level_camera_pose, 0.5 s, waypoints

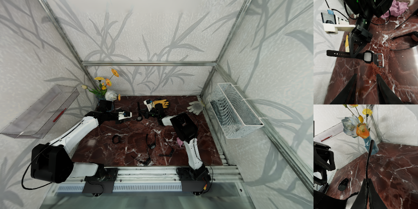R -140 660 476, -96 10 26, 28 47 84, 3. L -210 615 390, 68 64 36, 9 42 -91, 39. Camera 800, 0 77 64, 100 0 0
R465665369404510526528547584003 L447654348568564536509542409039

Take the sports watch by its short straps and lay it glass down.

R464659369403499524521541589000 L450653345571564529502539408039
